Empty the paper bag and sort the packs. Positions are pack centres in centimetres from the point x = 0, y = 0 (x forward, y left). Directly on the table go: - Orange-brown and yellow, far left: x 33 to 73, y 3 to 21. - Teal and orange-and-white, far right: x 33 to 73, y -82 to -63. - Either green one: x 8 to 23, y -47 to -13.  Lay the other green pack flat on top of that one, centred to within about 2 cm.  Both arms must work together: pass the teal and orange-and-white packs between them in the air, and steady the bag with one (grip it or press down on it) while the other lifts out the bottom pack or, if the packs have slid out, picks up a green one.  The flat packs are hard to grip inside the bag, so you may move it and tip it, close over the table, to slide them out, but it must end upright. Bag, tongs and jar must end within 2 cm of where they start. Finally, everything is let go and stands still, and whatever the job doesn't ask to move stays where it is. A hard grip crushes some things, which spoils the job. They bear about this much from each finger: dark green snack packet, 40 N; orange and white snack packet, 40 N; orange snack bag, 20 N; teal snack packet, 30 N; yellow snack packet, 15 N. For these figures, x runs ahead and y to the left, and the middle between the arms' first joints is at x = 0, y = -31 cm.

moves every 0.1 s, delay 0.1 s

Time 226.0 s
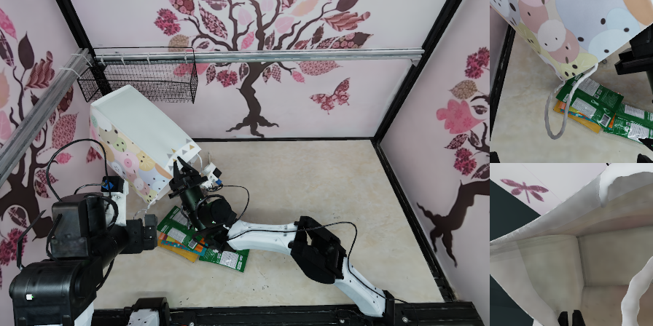C550 R453624362456449574438577516004 L438631318497570572600501503093

R490500516503501456496
R492504515502500456496
R495506512502499456496
R499508511501499456496
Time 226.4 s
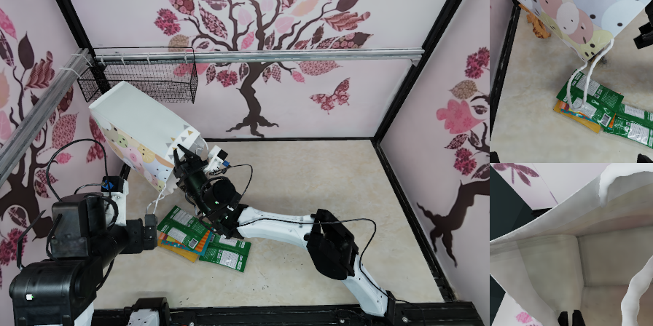C550 R453619367447455572458588524004 L438631318497570572600501503093

R503510508501498456496
R506511505501497457496
R509514502501496457496
R512517500501495457496
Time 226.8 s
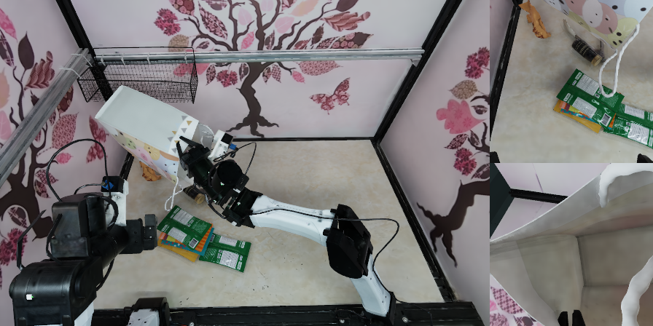C550 R456616370435468569487594532004 L438631318497570572600501503093

R515521498501495458496
R518524497500494458496
R521528495500493458496
R524530493499493459496
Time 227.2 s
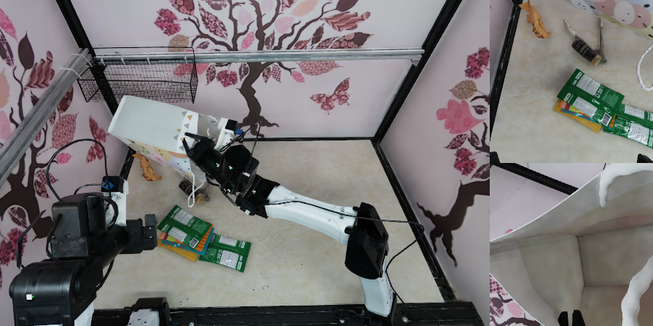C550 R460615371426481565511591539004 L438631318497570572600501503093

R528533491499492459496
R530535489499492460496
R533539488499491460496
R535542487498491460496
